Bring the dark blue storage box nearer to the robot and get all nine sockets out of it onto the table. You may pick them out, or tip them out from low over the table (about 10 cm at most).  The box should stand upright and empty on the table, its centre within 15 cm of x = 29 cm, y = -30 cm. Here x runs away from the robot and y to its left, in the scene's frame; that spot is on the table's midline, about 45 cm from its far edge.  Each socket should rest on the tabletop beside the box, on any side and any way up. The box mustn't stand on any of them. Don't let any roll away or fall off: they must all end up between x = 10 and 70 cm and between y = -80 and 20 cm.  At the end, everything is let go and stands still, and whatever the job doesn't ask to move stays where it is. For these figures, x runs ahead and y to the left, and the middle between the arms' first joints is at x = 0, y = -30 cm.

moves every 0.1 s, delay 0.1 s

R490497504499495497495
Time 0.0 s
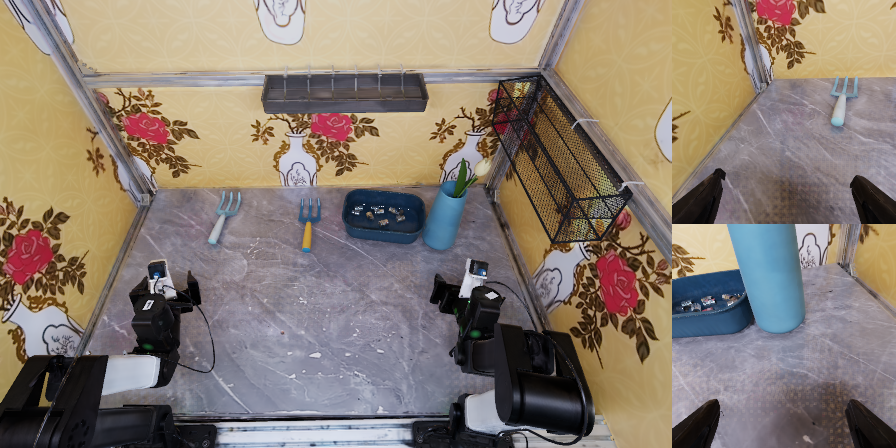C550 R571697371506537593598515488092 L396686369470521593595515528092

R480493508497491495495
R469488514496485491491
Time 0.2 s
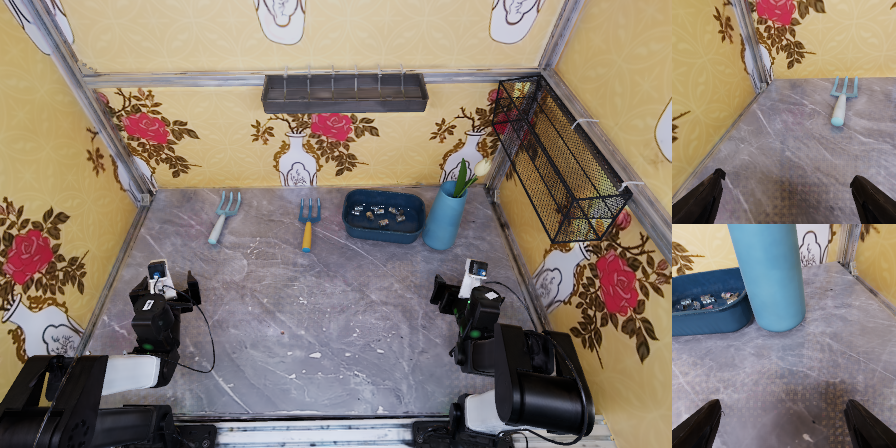C550 R570698371505538592598514489089 L396686369470521593595515528092

R462481519496481489493
R471487514497485491500
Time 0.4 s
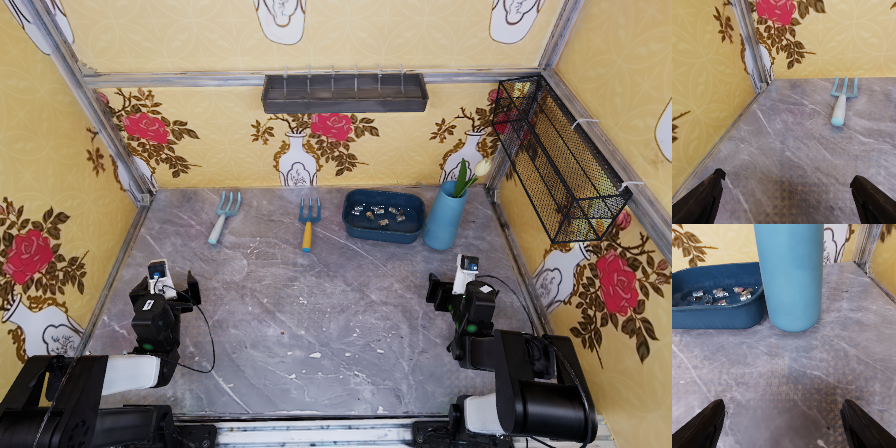C550 R564695374497539592600509499082 L396686369470521593595515528092

R470493512494483491493
R467495512493481489493
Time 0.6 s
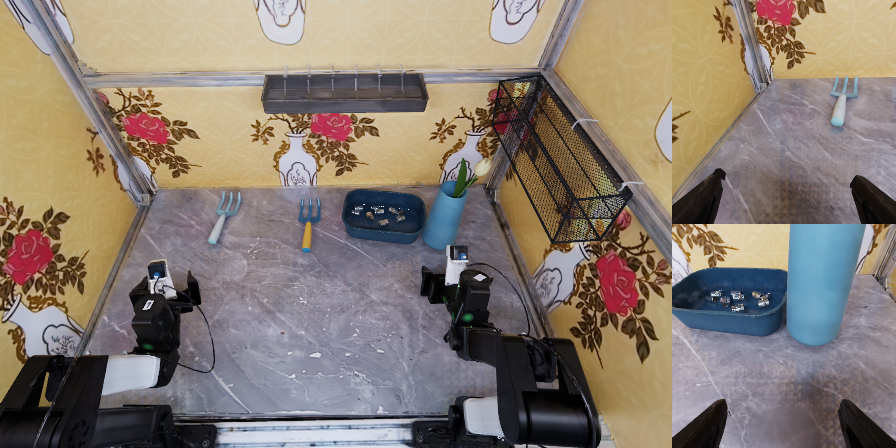C550 R560694376493541591600505506079 L396686369470521593595515528092

R461490517493477488489
R459489519493475487493
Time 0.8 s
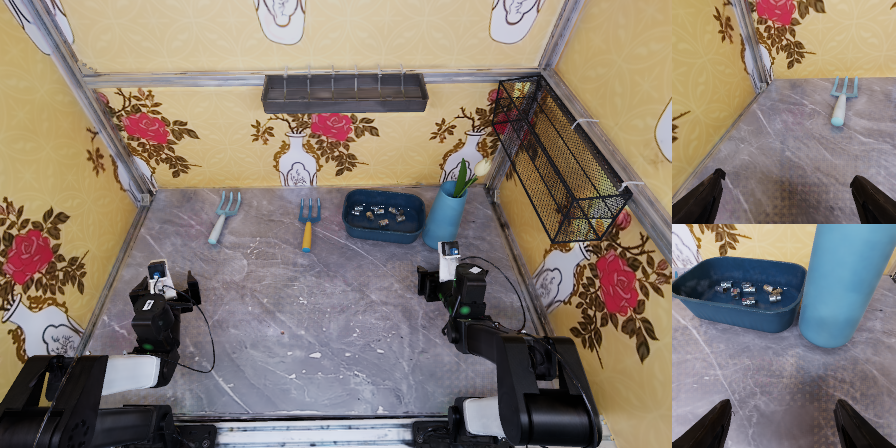C550 R557692378488544589599501513074 L396686369470521593595515528092

R461496517491475486490
R462501514489475486493
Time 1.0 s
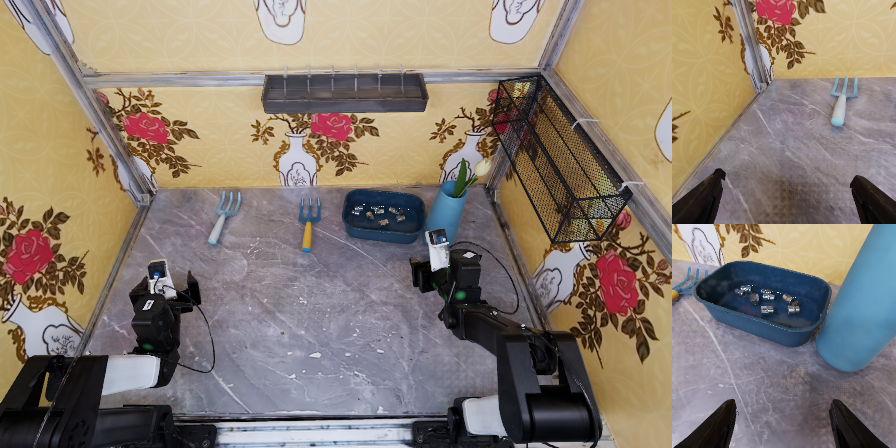C550 R551688383480546587597495525067 L396686369470521593595515528092

R463502513489474486489
R464502513490474486493
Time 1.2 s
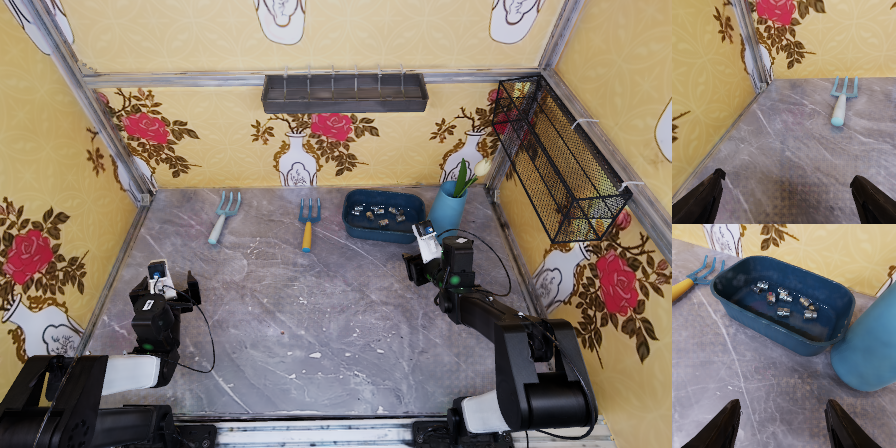C550 R544687387472553580591489539059 L396686369470521593595515528092

R466502513490474486490
R467503512490473487493
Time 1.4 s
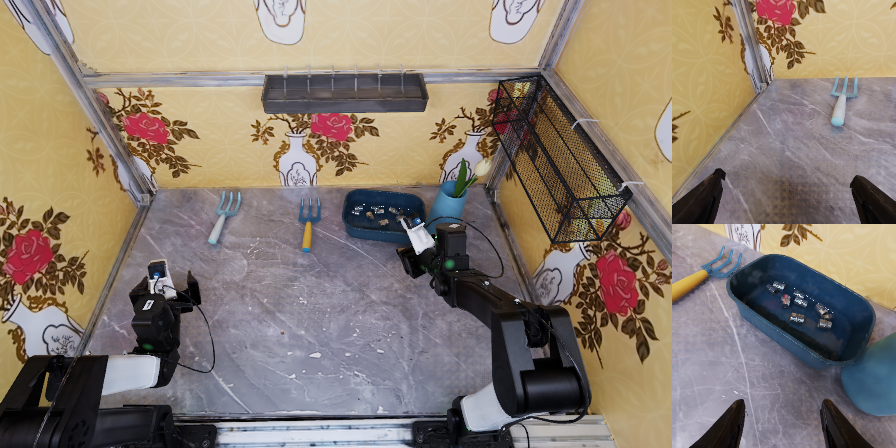C550 R541687390468556576587485547055 L396686369470521593595515528092

R470504511490473487493
R471505510490473487500
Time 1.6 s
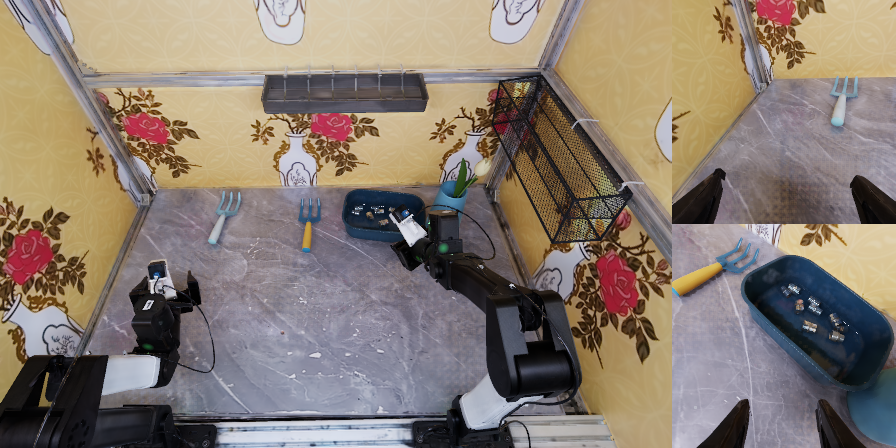C550 R536686395463562569578481560048 L396686369470521593595515528092

R472506509490473487500
R473507508489472487500
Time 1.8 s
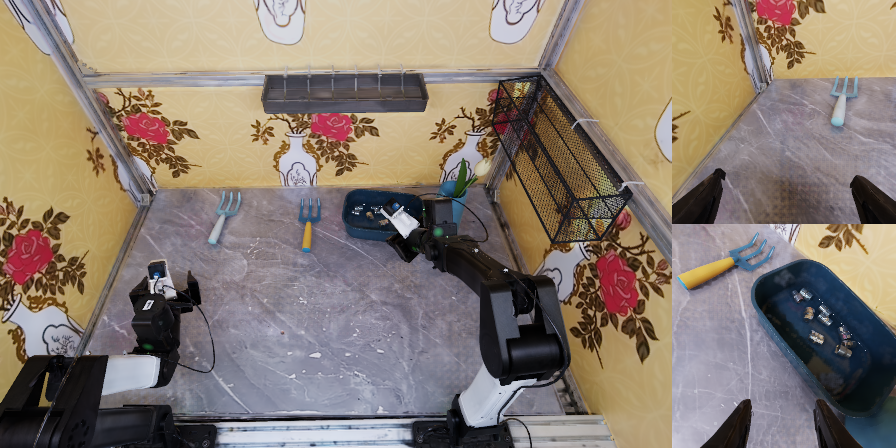C550 R533685398460566564571478567047 L396686369470521593595515528092

R476508508489472487500
R479509507488473487500
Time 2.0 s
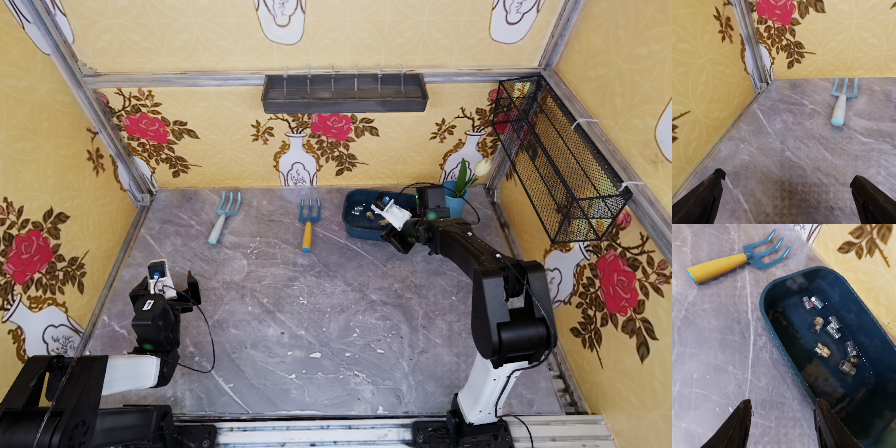C550 R530685402458571556561476576047 L396686369470521593595515528092

R484510498490479491500
R486511494490481492500
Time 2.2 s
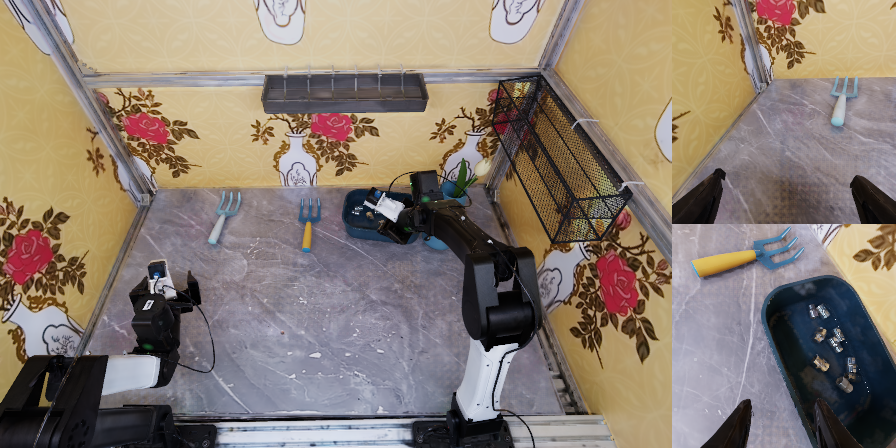C550 R528685406457575550550475583047 L396686369470521593595515528092

R487511493490482492500
R486508500491482493500
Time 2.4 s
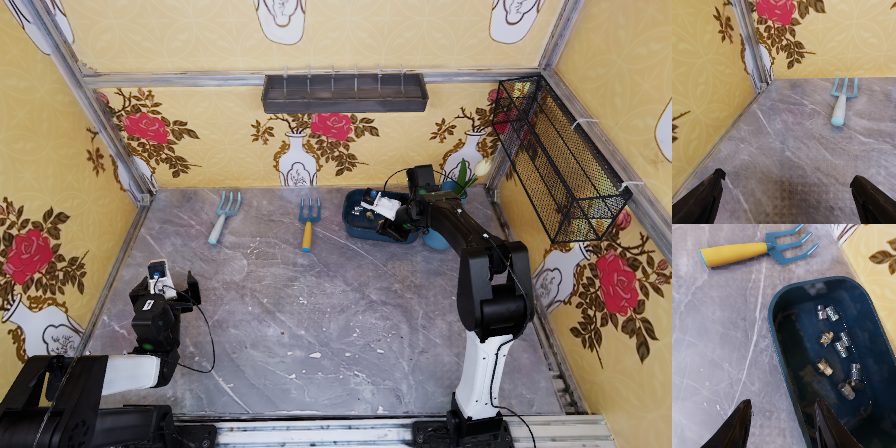C550 R527686407457579544543475587047 L396686369470521593595515528092

R488507497492486495500
R491509492492487496500
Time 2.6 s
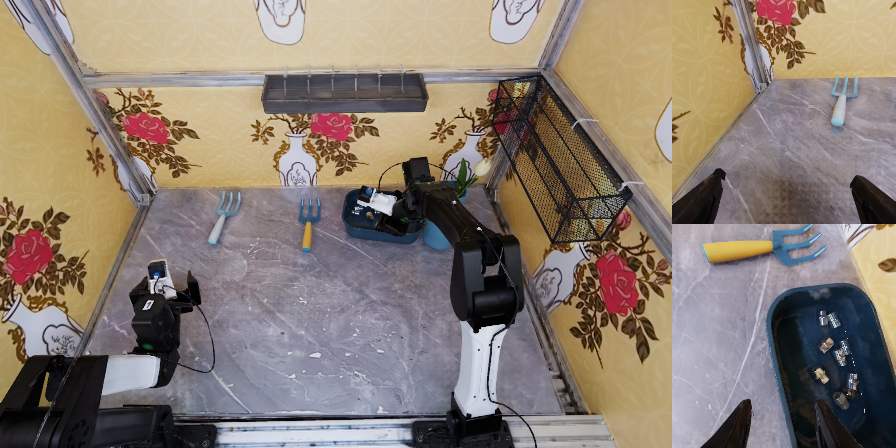C550 R526686409457581539536475590047 L396686369470521593595515528092

R492508492492488497500
R491507496493488497500
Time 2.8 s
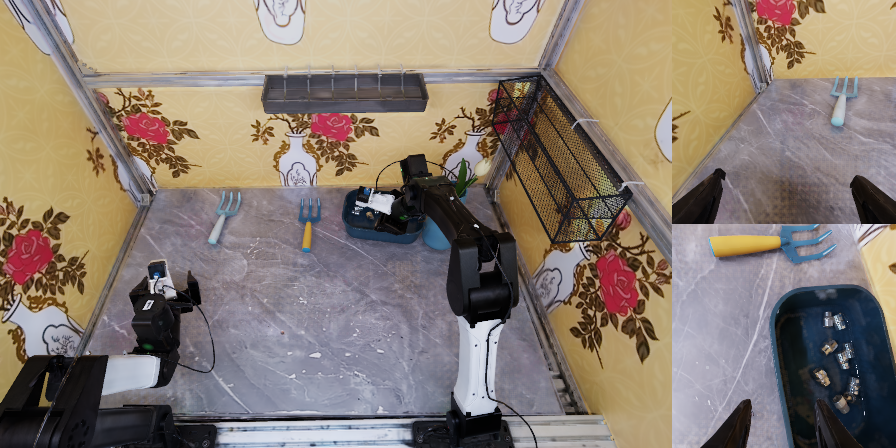C550 R525687410457583535531476592047 L396686369470521593595515528092

R491507497493488497500
R490508496492488497500
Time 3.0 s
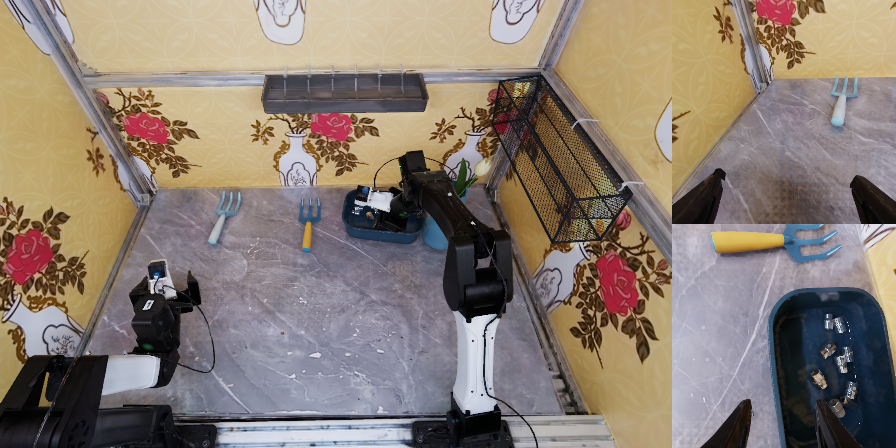C550 R525687412458585532525477594047 L396686369470521593595515528092

R490507494492490497500
R491507491493492498500
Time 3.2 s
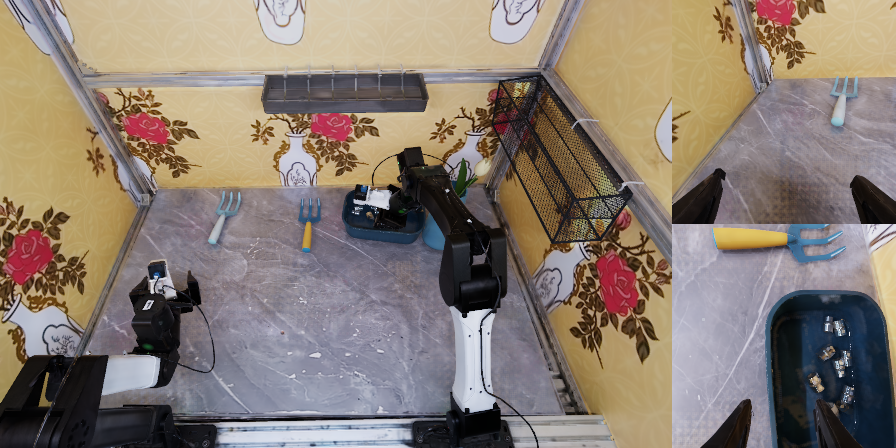C550 R524687413458586530520477595047 L396686369470521593595515528092

R493507487493495499500
R495506488494496500500
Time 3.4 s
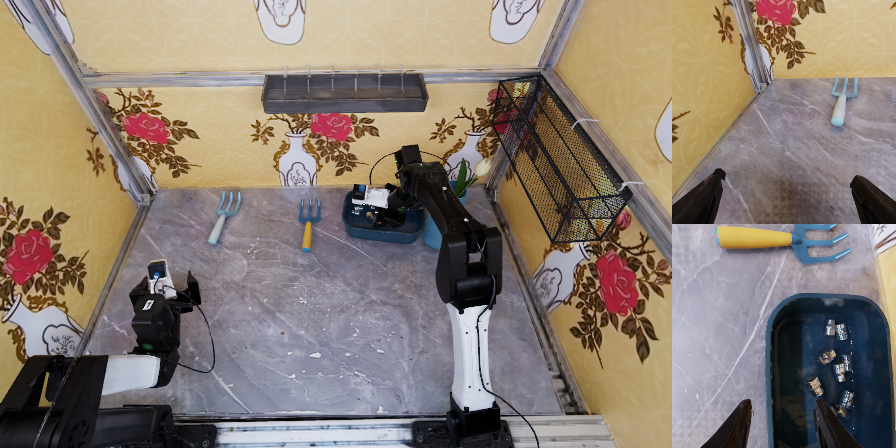C550 R524687412458587527518479596047 L396686369470521593595515528092

R495505491496497501500
R495505493496498501500
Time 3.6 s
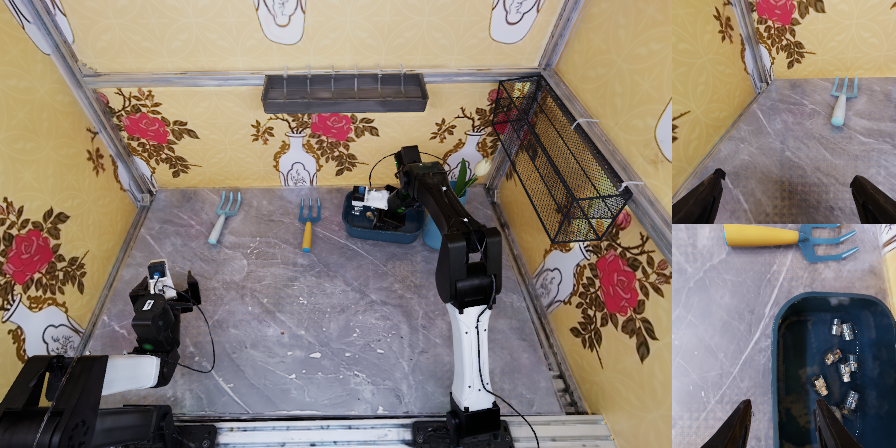C550 R524688412458587526517480596047 L396686369470521593595515528092

R494504494497498501500
R495504496497499501500
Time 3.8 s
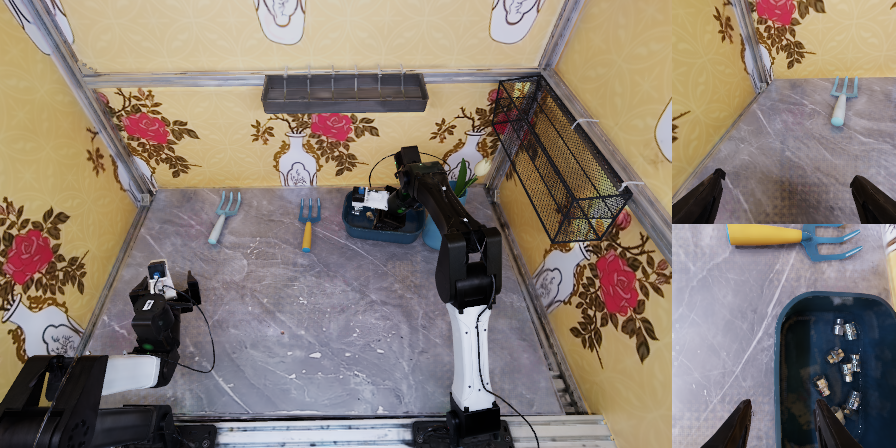C550 R524688411459588525517481597047 L396686369470521593595515528092

R496501497
R498499500
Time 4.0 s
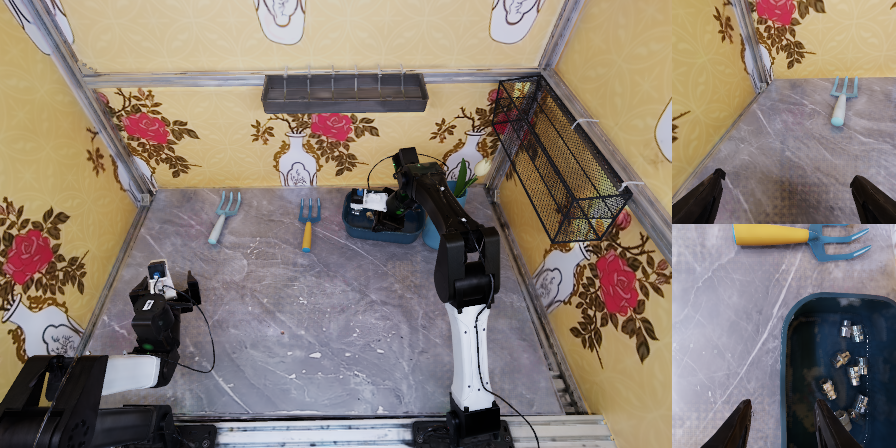C550 R523689410458588523516483597047 L396686369470521593595515528092

R500498500
hold
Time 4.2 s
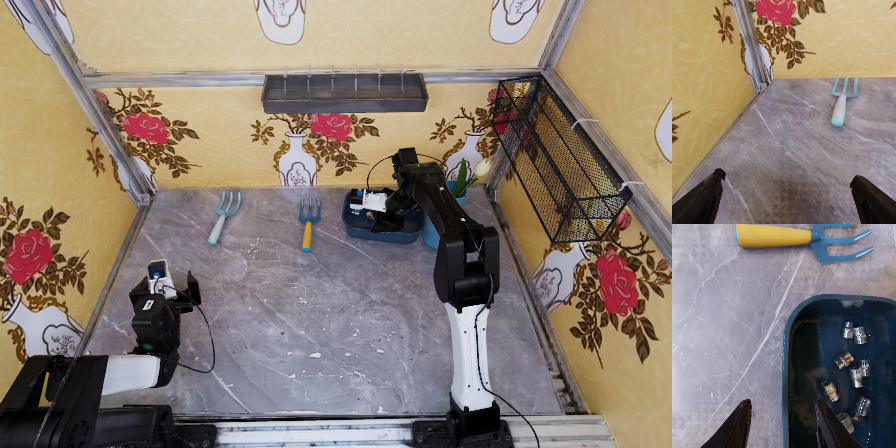C550 R523689410458588522516483597047 L396686369470521593595515528092

hold
hold
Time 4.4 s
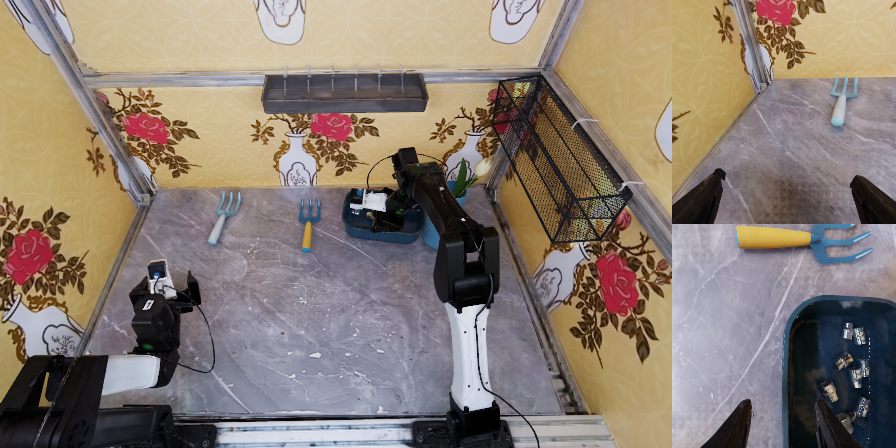C550 R522689410457588522516483597047 L396686369470521593595515528092

R500508502
R499517504
R499527505
R499533505500499500500
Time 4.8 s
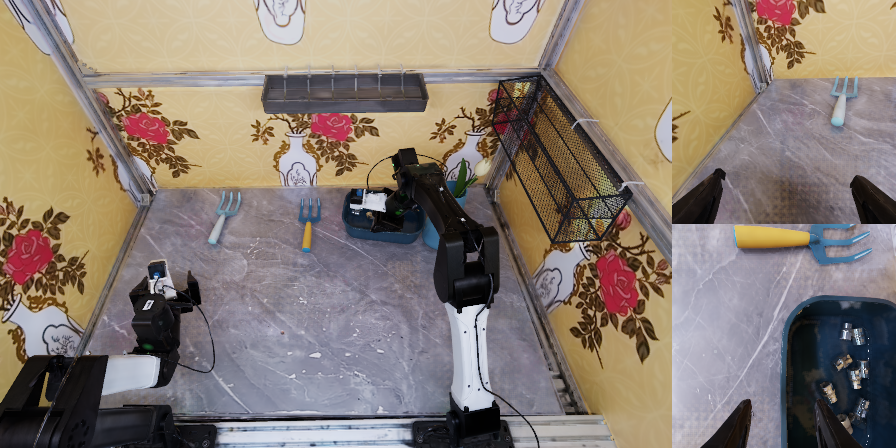C550 R522690410457588523516483597047 L396686369470521593595515528092

R499533506
R499524506
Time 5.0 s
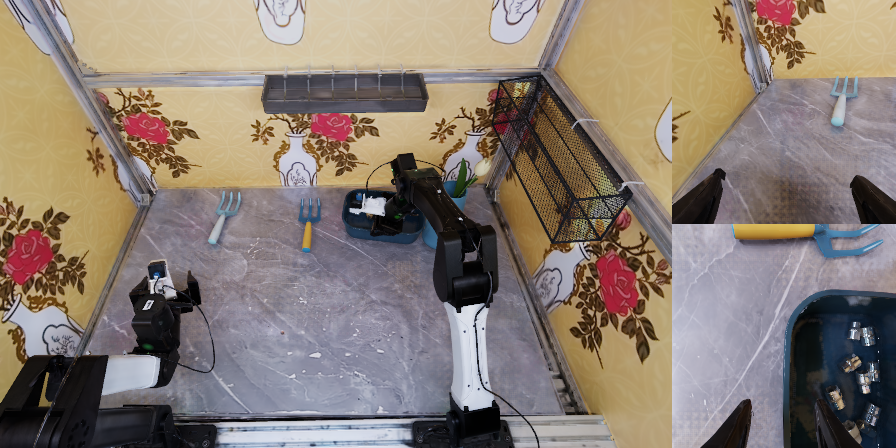C550 R522695411457588521515484597047 L396686369470521593595515528092

R500518506
R500515505
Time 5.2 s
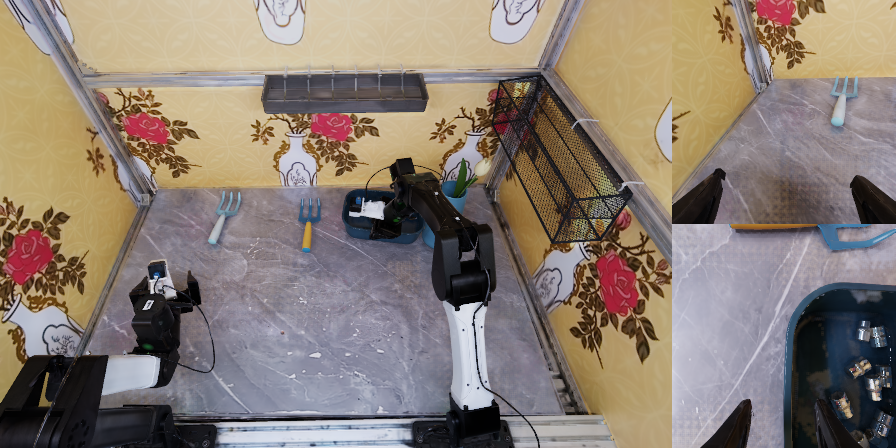C550 R522698411457588521515484597047 L396686369470521593595515528092

R500517504
R501519502
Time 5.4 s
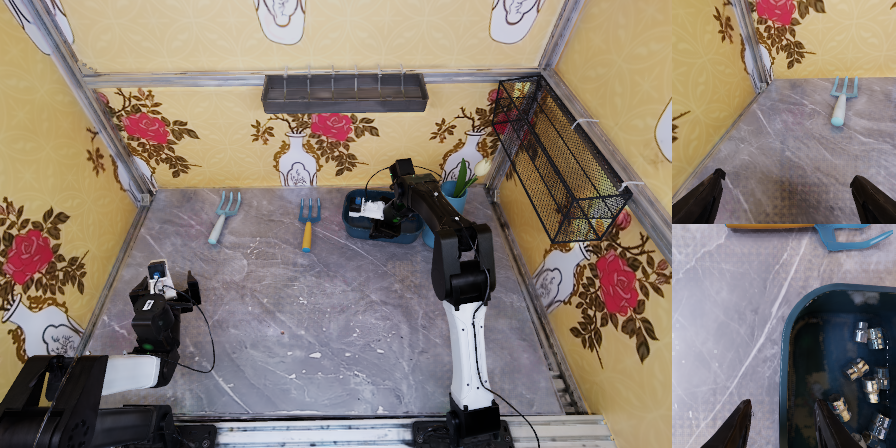C550 R522700412457587522515483597047 L396686369470521593595515528092

R501519502
R501517502
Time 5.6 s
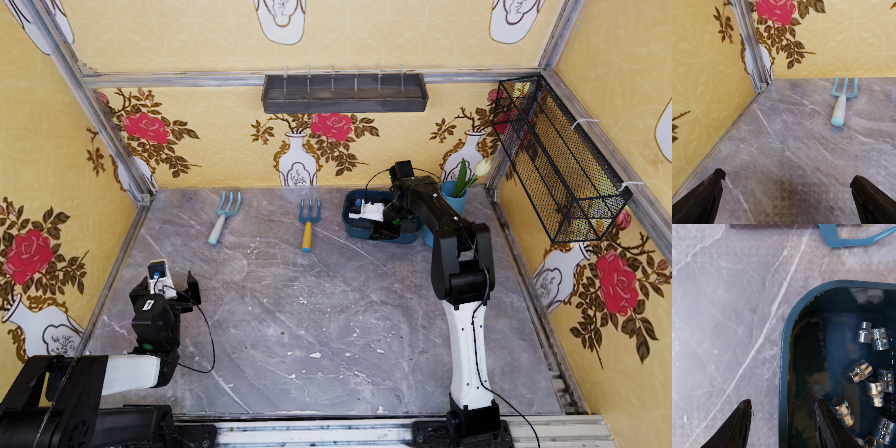C550 R522701412457588522515483597047 L396686369470521593595515528092

R502516502
R502515501
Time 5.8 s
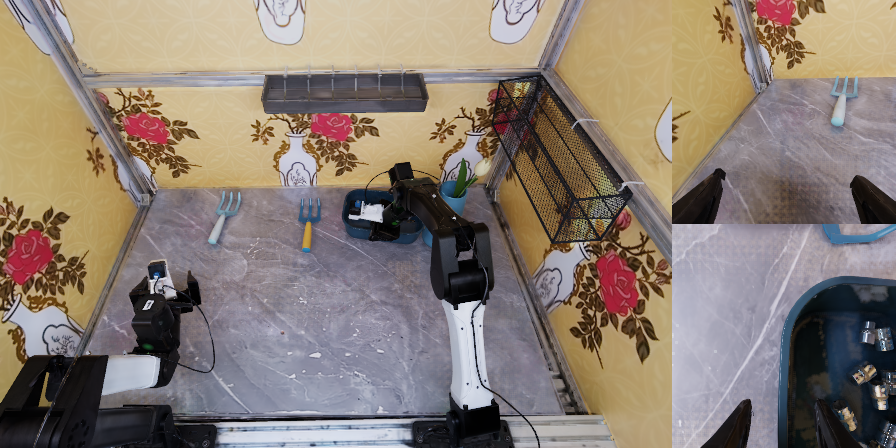C550 R522703413457587522515483597047 L396686369470521593595515528092

R502513500
R502511500
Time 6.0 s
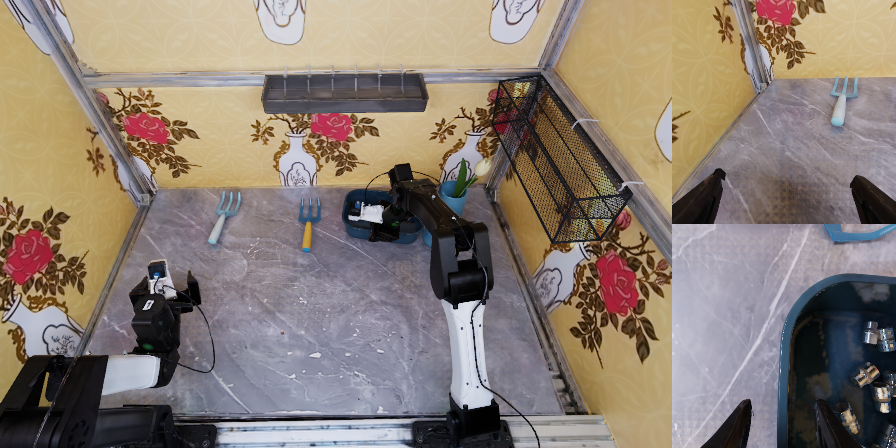C550 R522704413457587522515482597047 L396686369470521593595515528092

R502509500
R502509499
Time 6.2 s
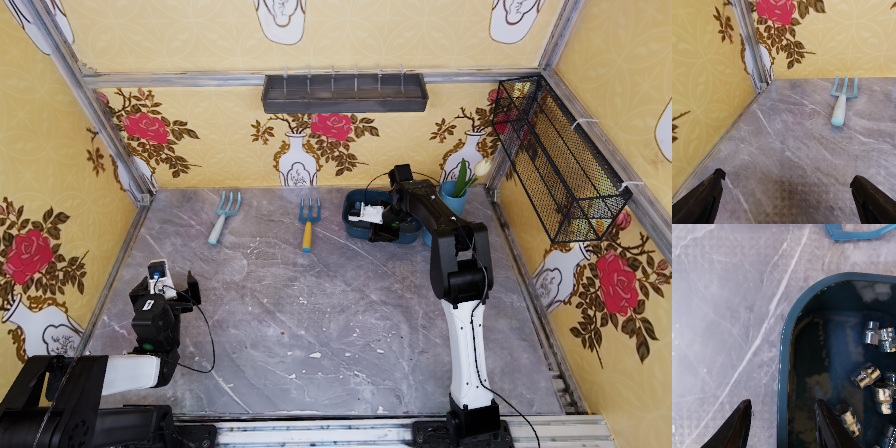C550 R522704413457587523515482597047 L396686369470521593595515528092

R502509499
R502509499
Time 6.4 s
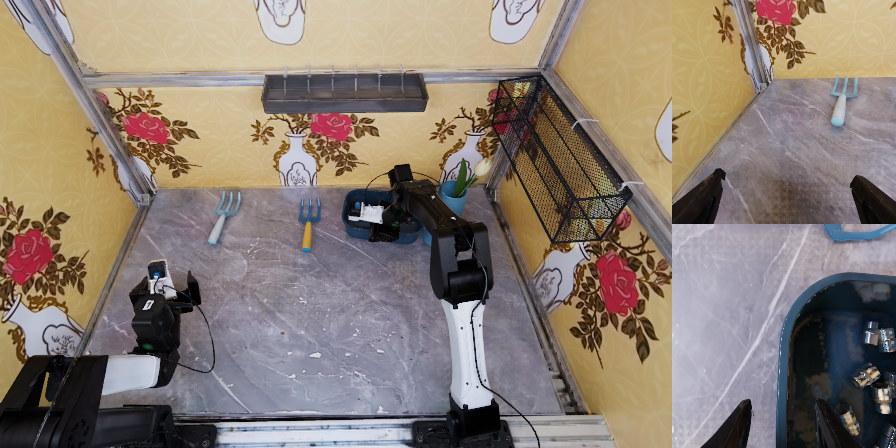C550 R522704413457587523515482597047 L396686369470521593595515528092

R502507499
R502504500
